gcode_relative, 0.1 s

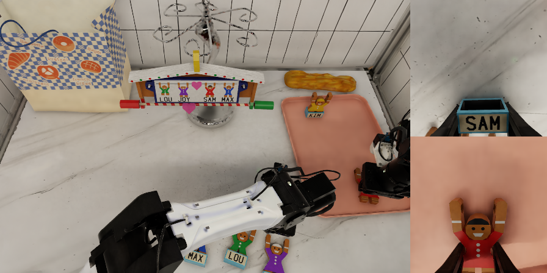R 310 -416 20, 17 -3 -98, -20 -98 -1, 35. L 237 -149 16, 25 -6 -97, -27 -96 -1, 47. Camera 4 5 714, 56 -1 -83, -1 -100 1

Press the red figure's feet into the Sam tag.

T1 G91 G1 X-0.8 Y6.2 Z10.5 A1.4 B0.0 C0.0 S0.0
T2 G91 G1 X-0.8 Y2.7 Z9.0 A-1.2 B0.5 C0.2 S2.6
